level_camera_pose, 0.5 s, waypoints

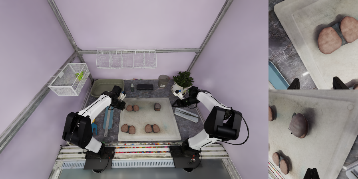R 338 678 374, -57 81 15, 81 53 25, 0. L -115 687 368, 22 96 19, 91 -13 -41, 48. Camera 795, 0 77 63, 100 1 0
R584670343443581515581553525000 L471672342522596519591487459048

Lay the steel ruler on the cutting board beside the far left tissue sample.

R584670344443581515581553525000 L450670339505598517600496492048
